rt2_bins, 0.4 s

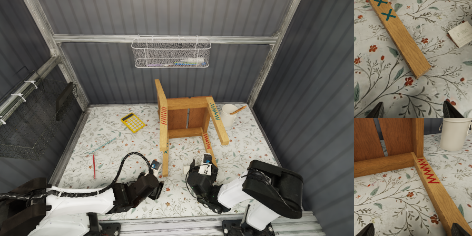R 266 -149 79, 95 -12 -27, -14 -99 -5, 80. L 195 70 57, 65 -35 -67, -49 -87 -1, 63. Camera -121 -5 805, 68 -3 -73, -2 -100 2

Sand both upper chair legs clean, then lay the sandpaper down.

0 121 154 121 129 147 143 37 131 134 127 129 130 123 86
